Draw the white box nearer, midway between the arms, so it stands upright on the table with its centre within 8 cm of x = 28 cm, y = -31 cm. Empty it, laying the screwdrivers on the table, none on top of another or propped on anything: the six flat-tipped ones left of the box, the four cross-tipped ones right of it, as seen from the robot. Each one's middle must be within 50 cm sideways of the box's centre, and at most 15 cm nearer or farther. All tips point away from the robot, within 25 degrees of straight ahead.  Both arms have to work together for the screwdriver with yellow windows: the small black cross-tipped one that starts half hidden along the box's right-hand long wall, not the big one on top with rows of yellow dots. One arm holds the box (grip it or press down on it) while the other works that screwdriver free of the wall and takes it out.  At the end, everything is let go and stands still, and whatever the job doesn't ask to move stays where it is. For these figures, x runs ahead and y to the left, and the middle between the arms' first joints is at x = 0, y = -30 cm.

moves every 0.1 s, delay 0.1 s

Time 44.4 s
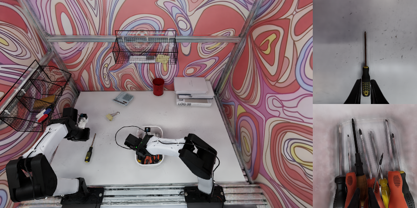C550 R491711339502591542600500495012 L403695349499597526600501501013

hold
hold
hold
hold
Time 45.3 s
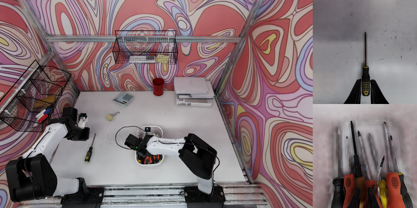C550 R492711340504591542600498495012 L403695349499597526600501501013

R500452484491496502500
R499440481487494504500
R499445482486492505500
R503456483485492503500
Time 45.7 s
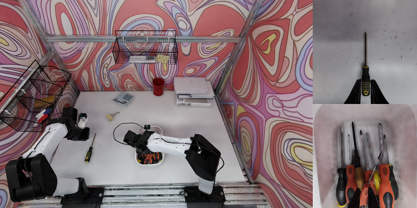C550 R491698337502593536600499499012 L403695349499597526600501501013

R506474484488494501500
R503484486491496501500
R499488488494497503500
R496487492497498504500
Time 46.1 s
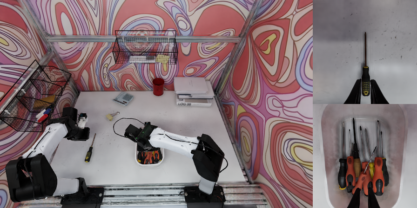C550 R493695335503596528600496503012 L403695349499597526600501501013

R495486494498499505500
R494486495498499505500
R494486496499499505500
R495489498500500504500
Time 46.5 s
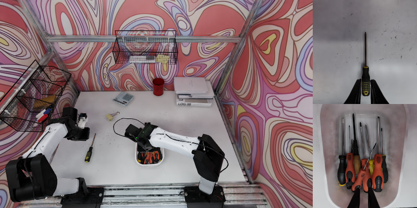C550 R493693334501597526600498504012 L403695349499597526600501501013

R498494499
hold
hold
hold
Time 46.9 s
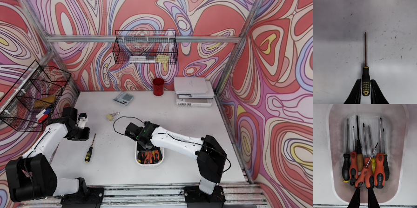C550 R493691334499597526600500504012 L403695349499597526600501501013

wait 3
R500505502501504500500
R501508504501508500500
R504518508503517499500
R507528513504525498500
R510541516505528497500
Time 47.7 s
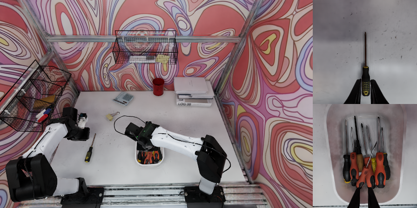C550 R492692334500596527600502493012 L403695349499597526600501501013

R514550518504529496500
R515549518504522496500
R512544518504516498500
R508536515504509498500
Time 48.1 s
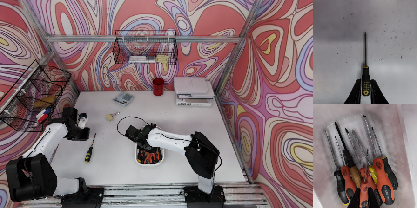C550 R494703338507596527596500473012 L403695349499597526600501501013

R507530512503505498500
R506524509502503498500
R508520507502502497500
R508516504501502496500
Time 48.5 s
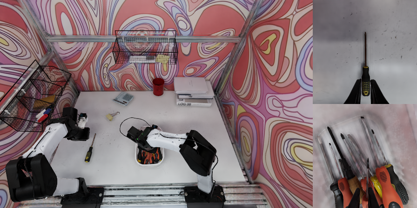C550 R494709341506595529595503468012 L403695349499597526600501501013

R509515503501501495500
R510514502500501495500
R510514501500501495500
R510514501500501495500
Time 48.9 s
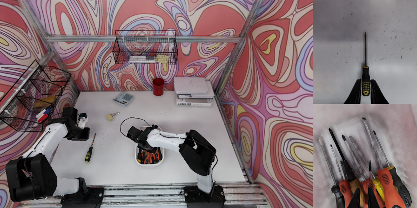C550 R494710342506595530595504468012 L403695349499597526600501501013

R510512501500501495500
R507508500500501497500
R503502501
hold
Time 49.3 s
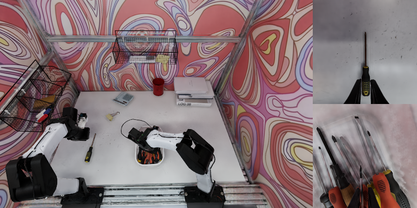C550 R496713342511595529595500467012 L403695349499597526600501501013

hold
hold
hold
R500499500500500500488
R500499500500500500488
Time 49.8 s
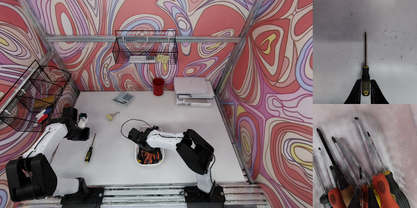C550 R496713342511595530594500467002 L403695349499597526600501501013

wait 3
R500494500
R500489500
R499471500499498500498
R498452501497496501498
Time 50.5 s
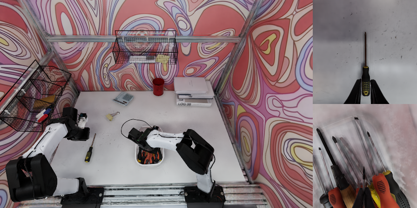C550 R497713342511595529594499467002 L403695349499597526600501501013

R500434502495491502498 L508499499
R504423502494487503498 L516499497
R526439500492485502498 L534498494
R545460498490483501498 L548497491
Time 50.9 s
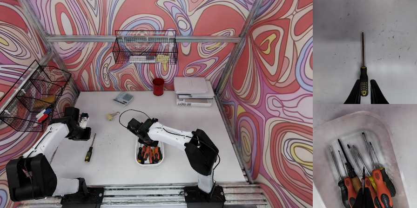C550 R497693346507595529596501473002 L408695349500597525600501499013

R567487497488482500498 L564495486501497500500
R575504498488481500498 L572493484501494500500
R574513500489481501498 L575493483501491500500
R568514505492480504498 L574493485501489500500
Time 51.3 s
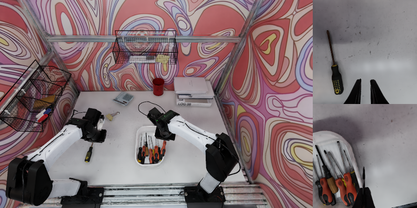C550 R525692348509598518598494480002 L433695344501597524600501491013

R562515510496481506498 L573491490502487500518
R561517512499482507498 L574492493502487500518
R560518514500482507498 L574492492502487500510
R560519516501482507498 L574492491502487500500
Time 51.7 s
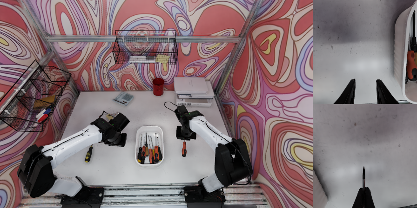C550 R551700350507599510599495486002 L461693340501597524600501492030

R553521517503483506498 L574493491502488500500
R545526517503483505498 L573493490502489501500
R524534514502484505498 L565495491502490501500
R509537512502487505498 L557495491502491502500
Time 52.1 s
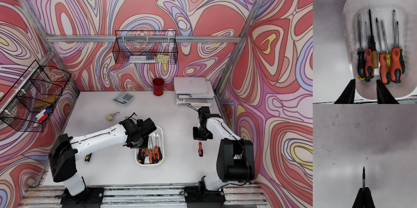C550 R570706352505599510599495491002 L486692336502597525600499496030

R497532511504489505498 L537497493501492503500
R493525511505492505498 L523497496501493503500
R492515512505494504498 L506499498501495504500
R493509511505496504498 L497499500501496504500
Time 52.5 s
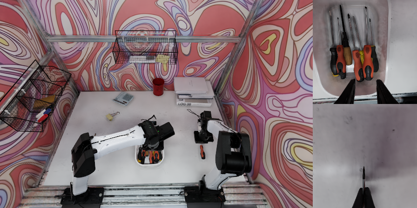C550 R572717353504600509600496499002 L502691334501597525600499500030

R493505509504497504498 L494499501501497503500
R492503506503497504498 L494499502501497503500
R492502505502497504498 L496499503501498502500
R492502503501497505498 L496499503501498502500
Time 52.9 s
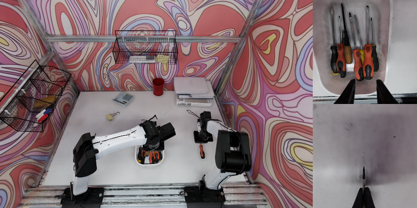C550 R572717354504599511600496499002 L501691333500597525600500501030

R492502503501497505498 L497500502
R492503503501497504498 L498500501
R493502502501497504498
R495501501501498503498
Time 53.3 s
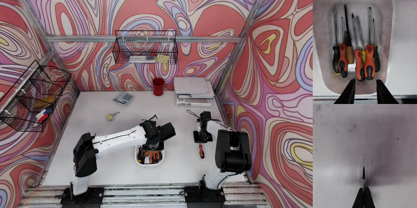C550 R571718355502599511600498500002 L501691334498597526600501503030

R497501500
R498500500
hold
hold
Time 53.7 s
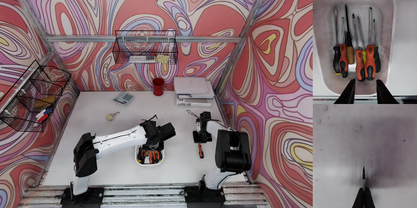C550 R570718355499599512600501502002 L500691334498597526600502503030

hold
R501500500500500499514 L502507501497500498500
R501500500500500499509 L503513502493500495500
R501495500500500499506 L506530504487499491500
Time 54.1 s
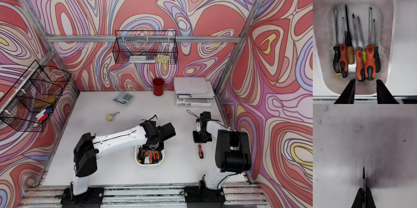C550 R570718355499599512600501502008 L501691334498597525600501503030

R501489500 L508545504481499489500
R501474501502500499500 L510552502483500490500
R501459502504500499500 L514550499486502490500
R501443506509500499500 L515537496492504491500
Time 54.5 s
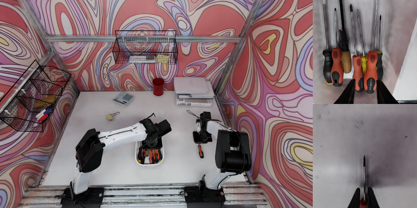C550 R570717354499599511600501502011 L500703337502599512600496509030

R501436507513500499500 L514526497495504492500
R501447503511500499500 L512516498498504494500
R500459499509500500500 L509513498498503495500
R500476499504500500500 L505510497498503497500
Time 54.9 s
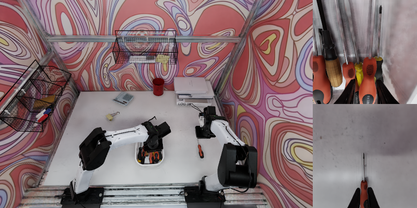C550 R570701356500597523600500502011 L503711337507599508599492508030

R500485500 L503508495498503498500
R501488503 L502507495498503498500
R501488505503500500500 L501507495498503498500
R501488506504500500500 L500507495498502499500
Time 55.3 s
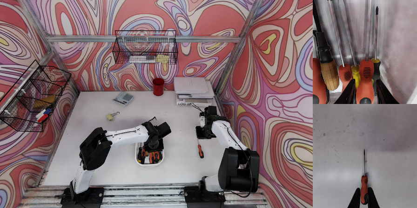C550 R570699354500598522600500502011 L503711337509599508599491508030

R501488507504500500500 L501505495498502499500
R501490506504500500500 L501503496498502499500
R501492503 L501502498
R500496501 L500502499
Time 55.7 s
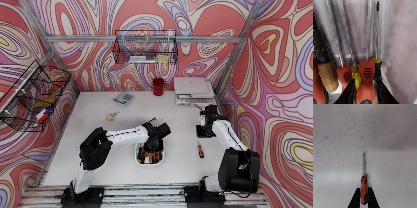C550 R570696355500597525600500502011 L504713336510599506599490506030

hold
hold
hold
hold
L499501500500500500470
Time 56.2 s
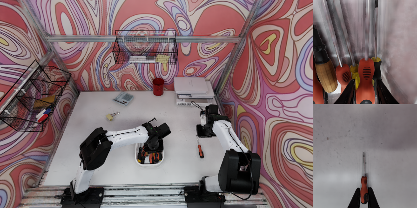C550 R570696355500597526600500502011 L504713336510599506599489506030

L499501500500500500470
L499500500500500500480
L499500500500500500480
L499500500500500500480
L499496500
L498492501
L495475502501500501490
L493458504502500502490
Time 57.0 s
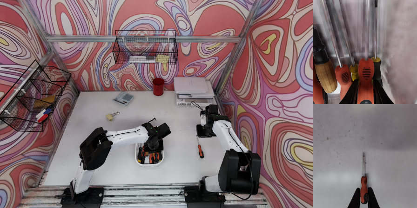C550 R570696355500597526600500502011 L504713336510599506599490505021

L488436507504500503490
L485418511507501502490
L467423509509501502490
L449435505509501503490
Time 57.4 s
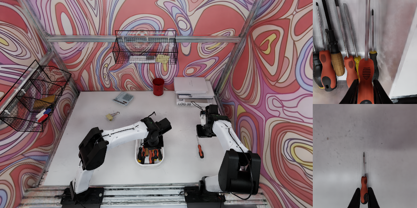C550 R570696355500597526600500502011 L502701338507599507600492505021

L427461501508501505490
L417483499507501506490
L414496500507502505490
L421497504510503502490
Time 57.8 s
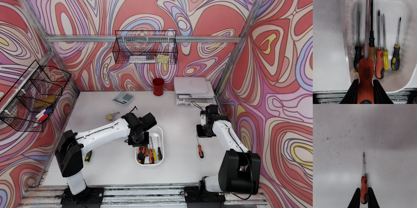C550 R570696355500597526600500502011 L479693336501600510600498505021

L428496508511504499490
L431497509512505499490
L431501509511505499490
L430505509510505499490
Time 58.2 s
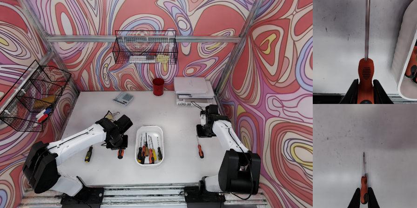C550 R570696355500597526600500502011 L452696334498599513600501506021

L430507509510506500490
L432508508510507499490
L443511508509509499490
L453514509509509499490
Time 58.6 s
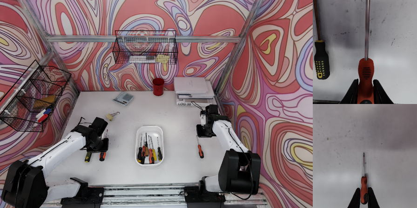C550 R570696355500597526600500502011 L423704333496599515599503510021

L474519511508510499490
L489522514509509499490
L499517516509508499490
L503514517508505498490
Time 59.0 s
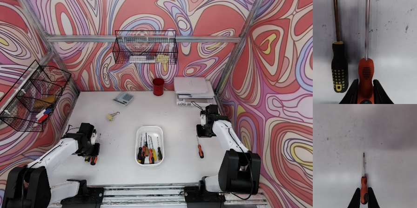C550 R570696355500597526600500502011 L415713331497599515600503503021

L503506518508503498490
L502501517508501499490
L502496515507501499490
L502496514507500499490
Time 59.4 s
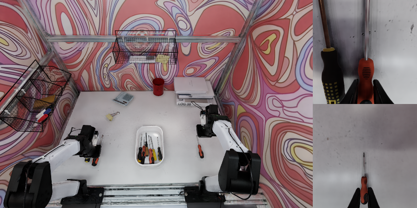C550 R570696355500597526600500502011 L416716332498599516600502501021

L501496514507500499490
L501496514507500499490
L502496514507500499490
L502496514507500499490
L501496514507500499490
L501496514507500499490
L501496514507500499514
L501496514507500499509
L501496514507500499508
L501495509504500499500
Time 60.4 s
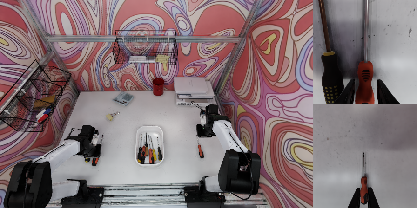C550 R570696355500597526600500502011 L416716334498598521600502501030

L501496504
L501497501
L501497501
L500492501
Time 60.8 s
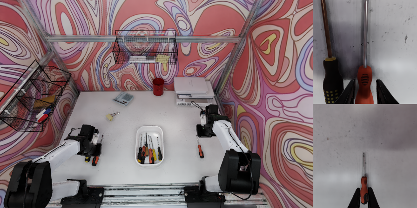C550 R570696355500597526600500502011 L416716335499598522600501501030

L500488500
L505478501503499500500
L510471500504499500500
L525466498509499499500
L536465496512497499500
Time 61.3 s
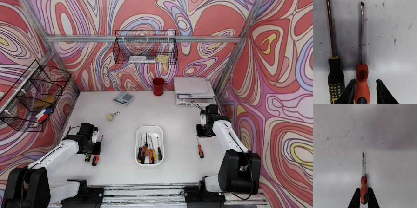C550 R570696355500597526600500502011 L418710336500596527600500499030

L550469493518495499500
L557472495522491499500
L561475498526488498500
L560476503529484496500
